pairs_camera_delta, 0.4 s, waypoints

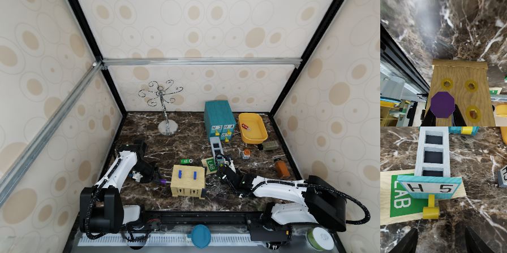R 201 245 867, -1 -11 99, 99 -12 -1, 56. L -151 264 775, 51 65 56, 10 -69 72, 17. Camera 883, 1 -65 -76

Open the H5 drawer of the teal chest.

R: position x=-22 y=-91 z=-13 rotation rx=-19.7 ry=-1.7 rz=+2.5 grip=+1 | L: position x=+0 y=+0 z=+0 rotation rx=+0.0 ry=+0.0 rz=+0.0 grip=-17
